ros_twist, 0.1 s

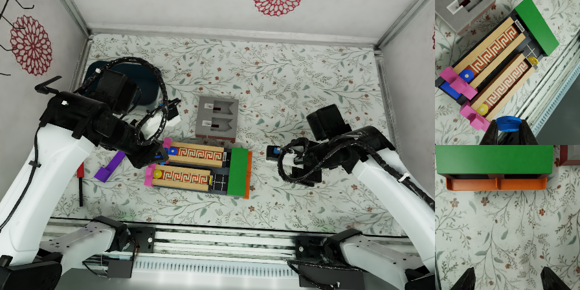R 210 -163 132, 3 33 -94, 100 -7 0, 67. L 200 173 219, -1 -46 -89, -70 -63 33, 21. Camera 25 37 800, 34 0 -94, 5 -100 2

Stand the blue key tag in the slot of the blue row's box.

right_twist: {linear: {x: 0.000, y: 0.000, z: 0.000}, angular: {x: 0.00, y: 0.00, z: 0.00}}
right_gripper: {position: 0.066}
left_twist: {linear: {x: 0.022, y: -0.095, z: 0.027}, angular: {x: -0.44, y: -0.37, z: -0.41}}
left_gripper: {position: 0.006}
